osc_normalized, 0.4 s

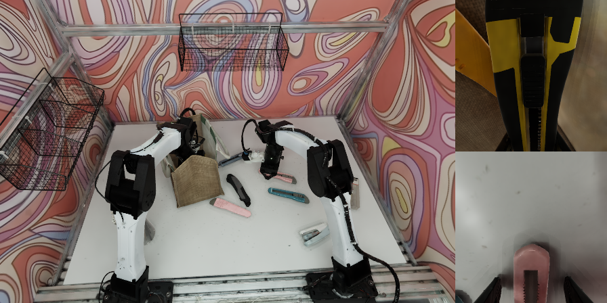R 422 -152 13, -1 -1 -100, 94 -34 -1, 58. L 400 126 63, -2 -33 -95, 4 -94 33, 34. Camera -110 46 827, 62 -3 -78, -5 -100 0

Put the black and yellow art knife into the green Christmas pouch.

[-0.004, 0.000, 0.000, -0.003, 0.008, 0.004, -0.08, 0.005, 0.000, 0.008, 0.005, -0.001, -0.001, -0.06]
